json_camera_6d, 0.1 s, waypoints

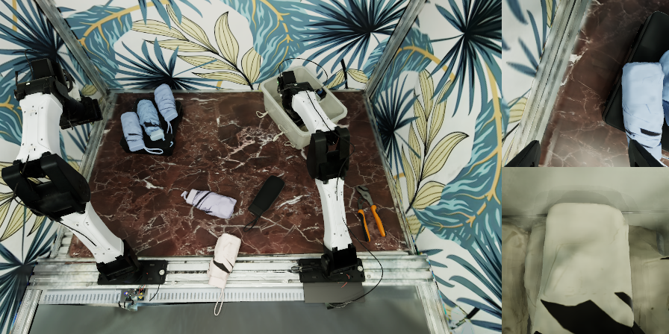R 202 -192 1030, 39 11 92, 52 79 -32, 50. L -521 -154 844, -16 8 98, 94 -30 18, 71. Camera 881, 1 -47 -88
{"right": {"position": [0.202, -0.192, 1.030], "rotation": [0.761, -0.599, -0.250, 0.521, 0.793, -0.316], "gripper": 0.050}, "left": {"position": [-0.521, -0.154, 0.844], "rotation": [-0.308, -0.951, 0.022, 0.937, -0.300, 0.179], "gripper": 0.071}}

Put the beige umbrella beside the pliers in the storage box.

{"right": {"position": [0.203, -0.194, 1.029], "rotation": [0.756, -0.601, -0.257, 0.524, 0.793, -0.311], "gripper": 0.071}, "left": {"position": [-0.521, -0.154, 0.844], "rotation": [-0.306, -0.952, 0.027, 0.938, -0.296, 0.182], "gripper": 0.072}}
